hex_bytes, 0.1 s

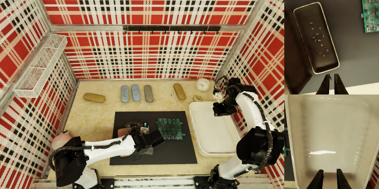R 435 717 452, 1 99 15, 99 -3 11, 19. L 19 802 303, 7 92 37, 99 -2 -15, 9. Camera 895, 1 77 64, 100 -1 0

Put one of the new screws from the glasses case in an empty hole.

800800800800800800C88800800800800800800E6E
